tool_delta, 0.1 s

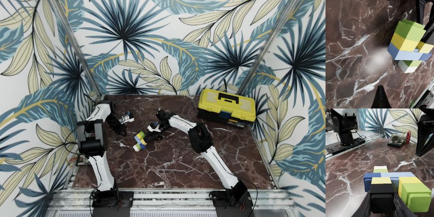R -93 840 426, -80 19 -58, -58 1 81, 31. L -230 816 446, 39 90 -18, 66 -41 -63, 0. Camera 885, 1 78 63, 100 -1 0

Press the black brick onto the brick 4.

R507500501501501500483 L500500500
